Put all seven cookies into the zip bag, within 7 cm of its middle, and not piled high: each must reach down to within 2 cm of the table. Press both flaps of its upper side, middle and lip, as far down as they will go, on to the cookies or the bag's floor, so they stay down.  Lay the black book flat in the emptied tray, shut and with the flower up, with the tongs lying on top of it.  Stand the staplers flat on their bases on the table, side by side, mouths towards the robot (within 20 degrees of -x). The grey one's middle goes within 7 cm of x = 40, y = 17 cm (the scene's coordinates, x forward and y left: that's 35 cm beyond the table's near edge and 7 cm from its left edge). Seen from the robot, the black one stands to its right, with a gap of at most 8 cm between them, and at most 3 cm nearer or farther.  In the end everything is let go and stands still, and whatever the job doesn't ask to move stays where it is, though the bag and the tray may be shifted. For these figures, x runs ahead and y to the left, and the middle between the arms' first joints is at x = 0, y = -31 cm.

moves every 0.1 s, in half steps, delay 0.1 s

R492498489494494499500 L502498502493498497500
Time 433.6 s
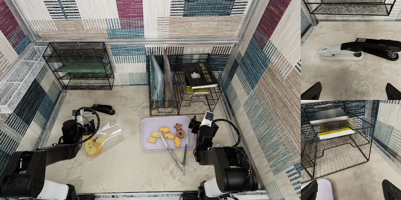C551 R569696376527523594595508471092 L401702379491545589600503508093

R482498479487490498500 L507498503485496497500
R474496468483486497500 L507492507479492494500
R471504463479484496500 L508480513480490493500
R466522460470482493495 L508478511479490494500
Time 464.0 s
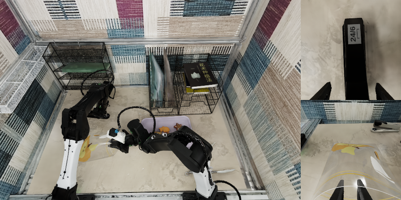C551 R441696342407536501501501600021 L413720402465594506514499599062

R461432509 L492516520509498496500
R459432510 L495502517507498497500
R471444509 L494496511506498497500
R483460509 L493496505
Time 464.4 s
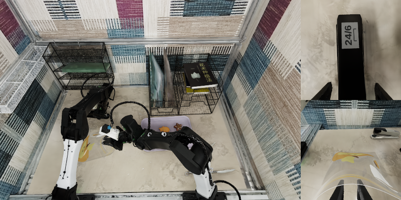C551 R435689342407537501501501600020 L413723404466594509513495599061

R518494509 L493496503502498498460
R545512510 L492496501500498498460
R567520510498514500500 L492496500500498498460
R578510514496524501500 L492496501500498498473
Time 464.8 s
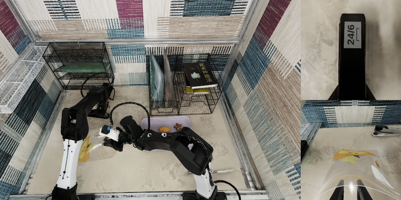C551 R441696340409542501503505600020 L413723404467594510513495599028

R577486520498536502500 L494496501500500500473
R576470526498544502500 L494496501500500500473
R555464530501538504500 L496496501
R560472536498542502500
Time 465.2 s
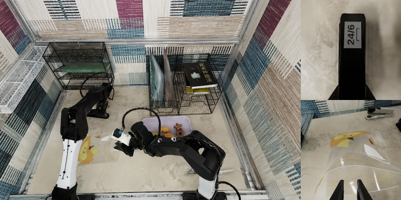C551 R455698340413546515521509597020 L412723404467594509512494599028

R570482536493546497500
R558488530493538497500
R565486531493542497507
R573490529491544494507
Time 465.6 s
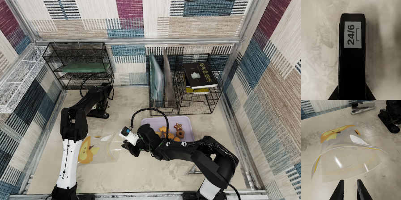C551 R464698342418550528538511592025 L412723404467594509513495599028

R565496522491538494500
R572496525490542492500 L500482502500516502490
R580500526490546492500 L500466502500532502490
R571504521490538492500 L500466502500530502490
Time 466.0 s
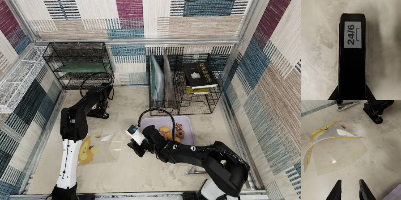C551 R472698343425555538552513585027 L412722404468594510518496598028

R578502524490542492508 L503456504502536502490
R582502523488546490508 L503454507502542502490
R571504519490538492500 L505468505502536500490
R579504520490542490500 L505464507502540500490
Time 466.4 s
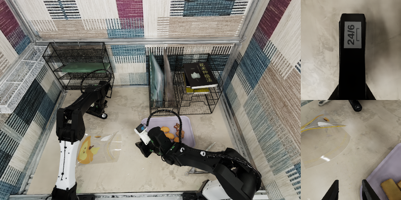C551 R483699344436560547567514573034 L411715403469594514535498594028

R587508518488546488500 L506460509502546502490
R574506515490538490500 L506468509502538502490
R580506516488542490507 L501468508504540501490
R588510516488546488507 L497470505504546499490
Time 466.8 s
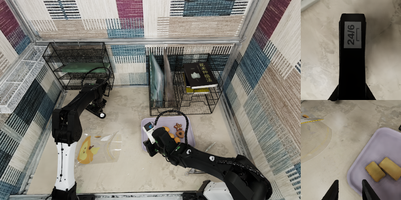C551 R494700346449567554580514558039 L411710403472594518554500584028

R576508514490538490500 L497478505504538499490
R582506513490542490505 L486482503506540499490
R590508512488544488500 L480486502508546499490
R575506510490538490500 L486492501508538499490
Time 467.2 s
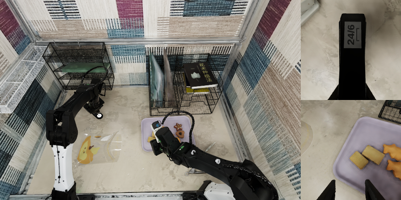C551 R505702347464573558590512541045 L407709399476595519569502573028

R581504511490542488500 L480492504510542498490
R588504512490544488500 L477492508514548497490
R574496513492538491500 L485496509512540498490
R578490516494542491507 L479492508512542500490
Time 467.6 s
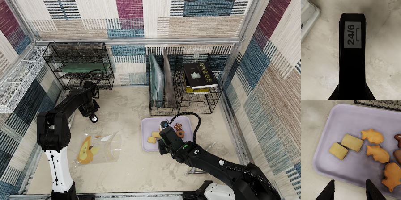C551 R516705347479579557597508524047 L401709395481596522581503559028

R582488515494544489507 L478492510514548499490
R566484516496536491500 L487494508514542497490
R575484519496540491500 L481492506514544497490
R579484518496542489500 L479492510514548497490
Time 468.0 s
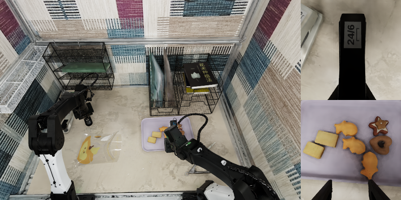C551 R526706347493583555600503507052 L396710392486596524590502543028

R568484518496538491500 L488494512514542497490
R544504516501526494500 L486492513514540497490
R521522514501514496500 L490492514516538497490
R511532514504510497500 L492494512514536497490
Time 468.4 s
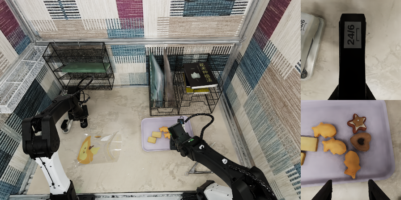C551 R532707348501584554600501496052 L392710389491596525596502529028

R509534515504508497500 L492492514514532497490
R507518517506508499500 L500490520516524497490
R506502519508506500500 L500492520516524497490
R505492517508506500500 L499492518516524497490
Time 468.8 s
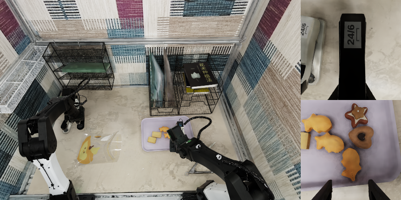C551 R532712348502585552600500496052 L389711387494596526598502517028

R507492515508506499500 L497492517514524497490
R508494513506506499500 L495492515514522497490
R510494510506506499500 L497490517514522497490
R508496509504506499500 L499492514514522497490
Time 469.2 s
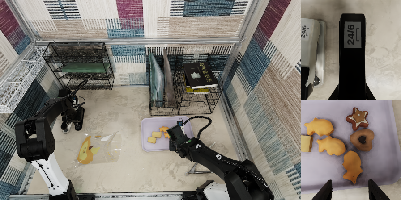C551 R532712349502584554600500495052 L386711386496597526600502508028

R507498505 L501492516514518497490
R505498503 L508492519514514497490
L510490522515510495490
L513490524515506495490
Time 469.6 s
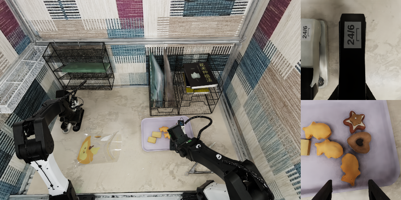C551 R533711350504583555600500493052 L385711385498597526600502502028

L513490524515504495490
L511490524515504495490
L508490523514504497490
L506492519510502498490
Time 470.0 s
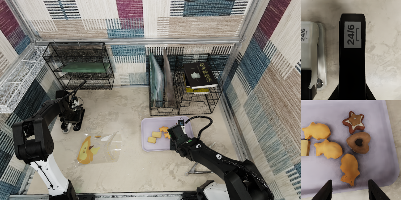C551 R533711350504583555600500493052 L386710387500595530600500501028

L505496513506500499490
L503498507
L503500504
hold
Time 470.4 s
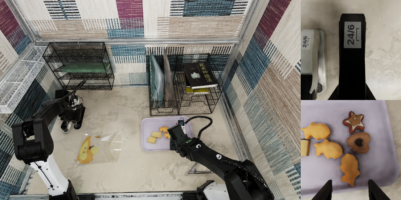C551 R533711350504583555600500493052 L386710388500595532600500500028

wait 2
R498516509504494499500 L500518498
R499530516508490499500 L500536498
R498544521512486498500 L500552498
R495544525514484499500 L499562496
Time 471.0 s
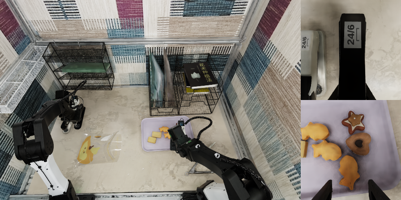C551 R535716351505583556600499494052 L386712388500595533600500500028

R487536531517484503500 L498558500
R484528532517484505500 L498556502
R483524528517488505500 L498558502
R484522521515490505500 L500560498
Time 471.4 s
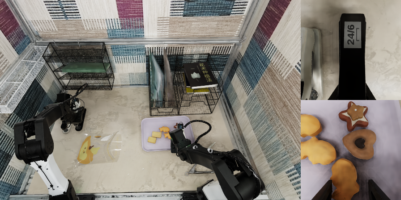C551 R535723353502580560600498498052 L386716388500594535600500500028

R486512515511492504500 L499552496
R489506508507494503500 L499544494494500499490
R494506501502494500500 L499536496494500499527
R496506499 L501534496494500499527
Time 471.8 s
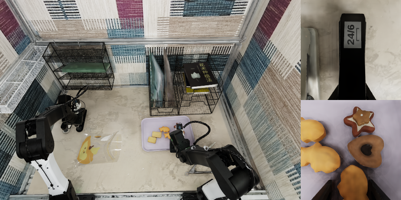C551 R533724356500577564600500499052 L386718389500594535600500500030

R497506496 L503534493494500499524
R497506494 L502536487489500498500
R497506494 L501538484487500498500
R497506494 L503534481487500498500
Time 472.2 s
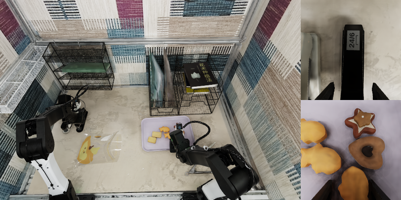C551 R533724356500576564600500500052 L386720390499593536600500500054

R499506494496498501460 L503490483492500500500
R499506494496498501460 L502448487
R501506494496498501463 L501412494
R501504494496498501463 L497406505
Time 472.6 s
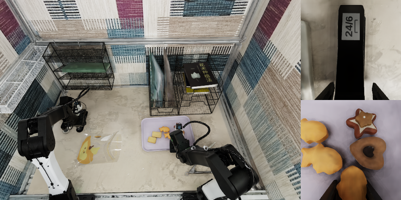C551 R533724356499576564600500501038 L387721386501596529600499500054

R501482494496500499463 L498380500506496501506
R501458494 L501368484504492501506
R501436496 L505388471499478496505
R499416506 L504410465497464494500
